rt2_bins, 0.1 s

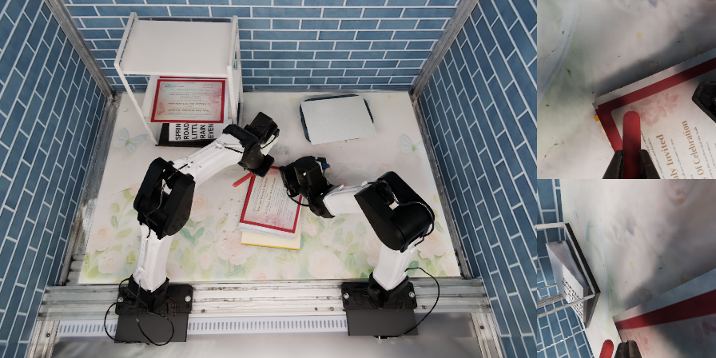R 384 -55 54, 71 44 -55, -47 -28 -84, 0. L 382 19 74, 24 -18 -96, -58 -82 1, 12. Camera -123 17 963, 46 -3 -89, -2 -100 2

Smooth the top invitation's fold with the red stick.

0 128 128 128 128 128 128 255 128 128 128 128 128 128 255
